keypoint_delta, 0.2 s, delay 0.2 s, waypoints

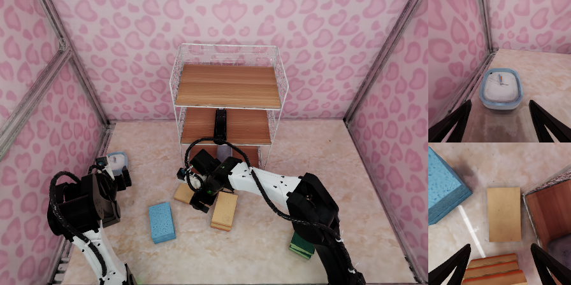R -52 818 432, -35 92 17, 38 -3 92, 93. L -401 827 540, -20 33 92, 98 -1 22, 94. Camera 885, -1 77 64, 100 1 0

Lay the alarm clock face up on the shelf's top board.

R498501506492495490490500501 L497489508505484505496480505
